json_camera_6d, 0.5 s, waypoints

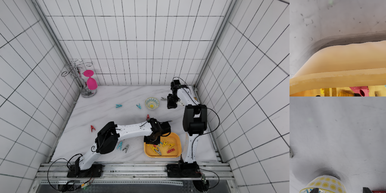R 190 68 969, -18 46 87, -11 87 -48, 47. L 45 314 841, -3 62 79, 99 11 -4, 31. Camera 887, 0 -64 -77
{"right": {"position": [0.190, 0.068, 0.969], "rotation": [0.978, 0.179, 0.104, -0.107, 0.869, -0.484], "gripper": 0.047}, "left": {"position": [0.045, 0.314, 0.841], "rotation": [0.112, -0.780, 0.615, 0.993, 0.109, -0.043], "gripper": 0.031}}

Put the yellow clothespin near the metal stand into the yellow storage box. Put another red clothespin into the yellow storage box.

{"right": {"position": [0.191, 0.032, 1.003], "rotation": [0.960, 0.252, 0.119, -0.166, 0.860, -0.482], "gripper": 0.047}, "left": {"position": [0.041, 0.288, 0.810], "rotation": [0.119, -0.776, 0.619, 0.992, 0.114, -0.047], "gripper": 0.032}}
